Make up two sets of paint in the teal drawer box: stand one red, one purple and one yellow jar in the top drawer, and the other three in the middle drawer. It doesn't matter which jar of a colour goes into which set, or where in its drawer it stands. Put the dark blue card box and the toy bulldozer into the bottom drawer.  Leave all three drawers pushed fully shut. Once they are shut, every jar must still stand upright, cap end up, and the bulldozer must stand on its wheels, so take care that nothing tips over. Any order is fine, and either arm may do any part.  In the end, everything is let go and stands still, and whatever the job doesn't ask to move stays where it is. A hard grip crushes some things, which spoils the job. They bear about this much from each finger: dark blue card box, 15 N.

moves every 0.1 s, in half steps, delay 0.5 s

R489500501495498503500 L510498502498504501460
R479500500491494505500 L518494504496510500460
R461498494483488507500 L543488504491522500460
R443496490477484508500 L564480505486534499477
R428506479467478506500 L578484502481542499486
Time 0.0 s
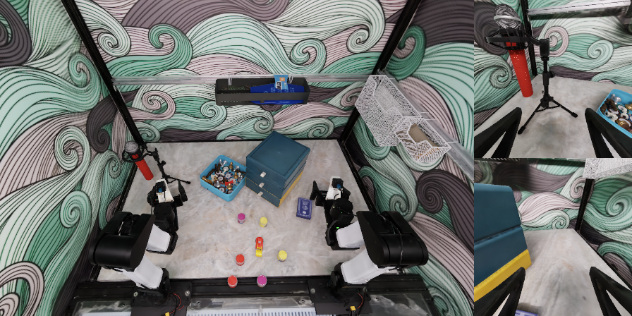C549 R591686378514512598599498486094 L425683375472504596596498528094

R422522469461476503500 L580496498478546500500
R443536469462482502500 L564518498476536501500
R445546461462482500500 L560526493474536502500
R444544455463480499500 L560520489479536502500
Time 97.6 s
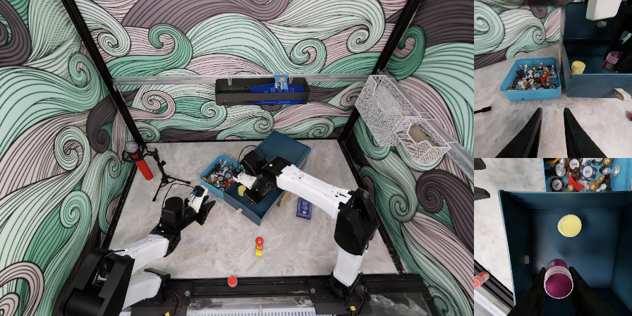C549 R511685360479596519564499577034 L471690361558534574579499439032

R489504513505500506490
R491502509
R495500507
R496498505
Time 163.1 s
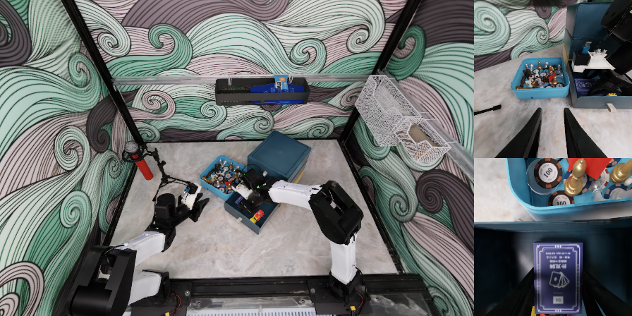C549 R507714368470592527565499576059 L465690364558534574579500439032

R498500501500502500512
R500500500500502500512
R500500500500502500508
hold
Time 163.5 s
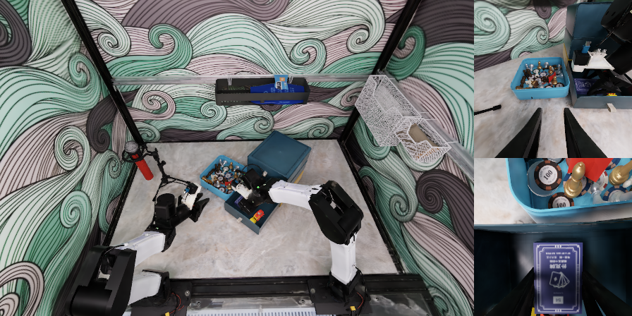C549 R507713369470591527565499576059 L465690364558534574579500439032

hold
hold
R504490498
R504478498
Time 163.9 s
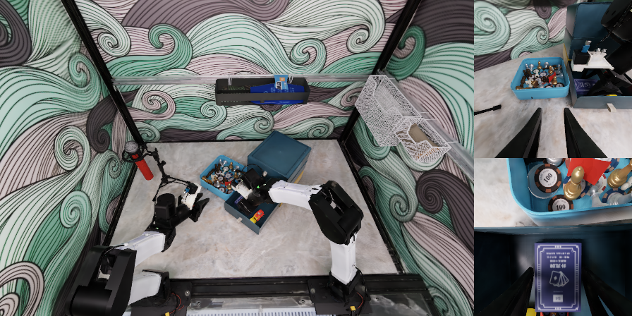C549 R506713369469591528565499576070 L465690364558534574579500439032

R506448490 L507502496
R506418486 L516504492498500501500
R503408489 L516504492
R506392481505500504500 L530508484496498502500
R512396467 L538512478495496503500
R519400454 L549518472493496504500
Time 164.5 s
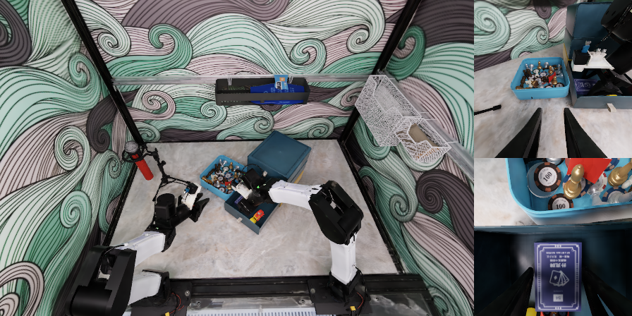C549 R507714368470591527566499575070 L465690364558534574579500439032

R523402449502502499500 L551522468491492505500
R527406448 L554526465489490506500
R530414450 L551528464489488506500
R540432456 L549530468489486506500
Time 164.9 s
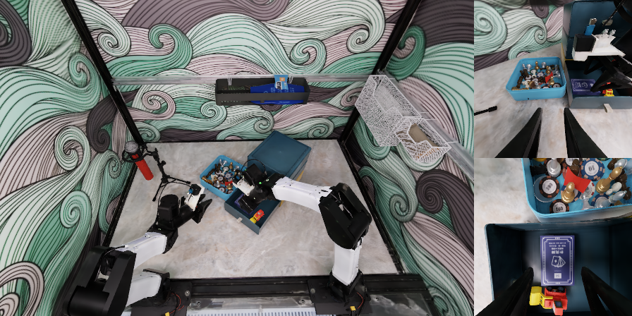C549 R508704366470591527566500575070 L469690362559535573578501437032

R549452465500500500500 L547534469489484506500
R548470470 L539534475489484506500
R565490468498496496500 L527534474495484503500
R578500472500494496500 L518528475499484498500
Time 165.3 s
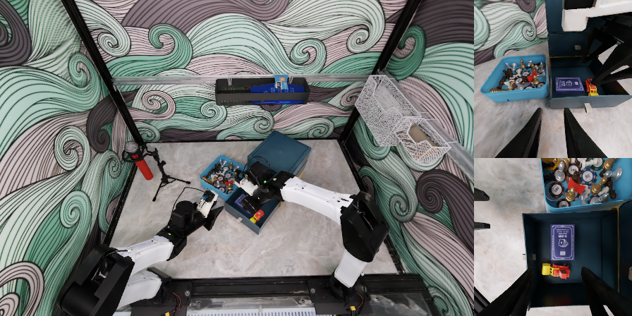C549 R511692359469591527566500575070 L481693355560538570575501434032

R576500476501494497500 L510522477503486496500
R566492479502492499500 L504518482503488496500
R550488483501490502500 L499508494505490493500
R545490483501490502500 L499504498505492493500
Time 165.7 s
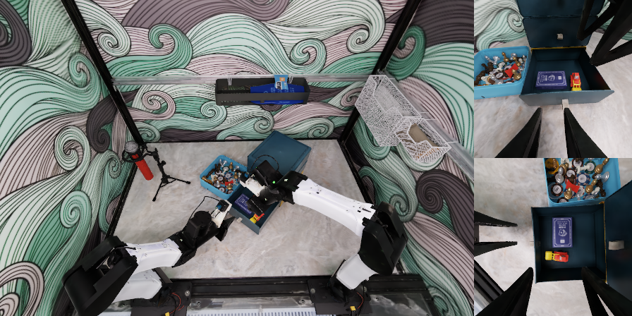C549 R516685354469591528566500575070 L491698347559544567575500434032

R540492481500490500500 L501506497503494494500
R534494482500490500500 L503502496504496495500
R527492483500490500500 L503500496504496495500
R519494485500492500500
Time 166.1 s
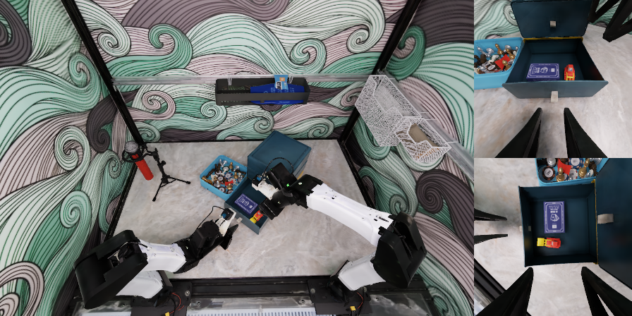C549 R527686352471591528567499574070 L494703341556546569577501436032

R518494486500492500500 L502502504
R519494488501492502500 L504502507
R524494490498494501500 L505504509
R524494490498494501500 L507500510
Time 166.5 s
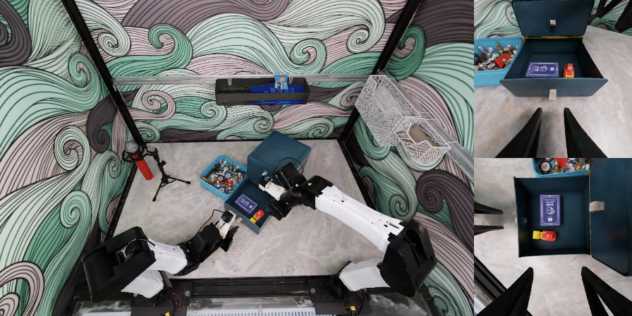C549 R533685351470591527566499575070 L494704340556544570578500437032

R515494490501494502500 L507494510
R510494488501494502500 L507492510
R505492488501494502500 L507490510
R504490491 L509490509
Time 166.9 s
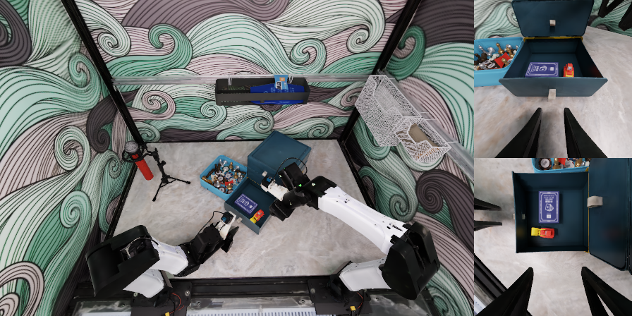C549 R535686351470591527565499576070 L494705340556543571578501438032

R504492491 L509490509
R504492491 L506492508
R503492492 L503496505
R503496494
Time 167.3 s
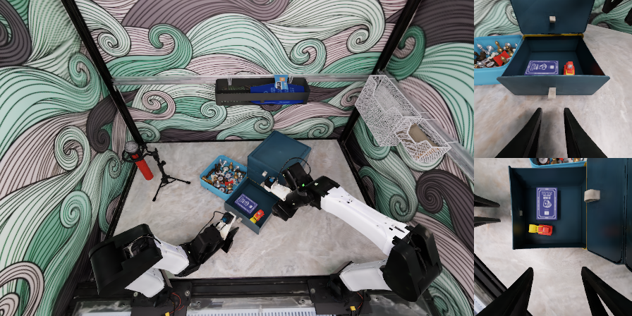C549 R537686351470592526564499577070 L494706340556544571578501438032

R502502495
hold
hold
hold
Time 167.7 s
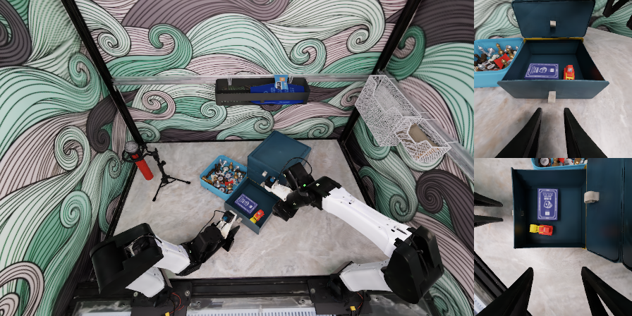C549 R538685350469591527563499577070 L495705341556542571579500438032

hold
hold
L505506504
L508512511
